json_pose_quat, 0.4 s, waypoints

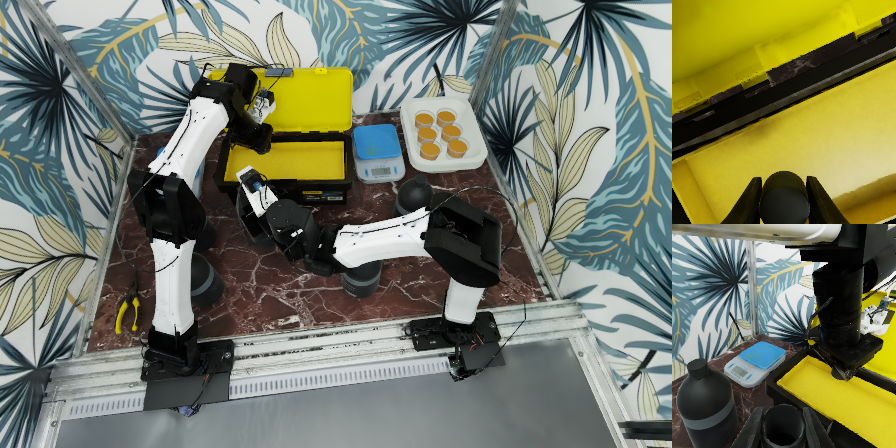R 279 122 258, 84 54 -5, 54 -84 6, 25. L 486 115 166, 31 -17 -93, -49 -87 0, 29. Camera -181 -28 852, 51 -4 -86, -10 -99 -2
{"right": {"position": [0.279, 0.122, 0.258], "rotation": [0.175, -0.690, -0.224, -0.665], "gripper": 0.025}, "left": {"position": [0.486, 0.115, 0.166], "rotation": [0.046, 0.951, -0.250, 0.176], "gripper": 0.029}}

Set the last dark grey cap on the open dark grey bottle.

{"right": {"position": [0.281, 0.170, 0.234], "rotation": [0.211, -0.671, -0.216, -0.677], "gripper": 0.004}, "left": {"position": [0.454, 0.147, 0.195], "rotation": [0.047, 0.951, -0.250, 0.176], "gripper": 0.014}}
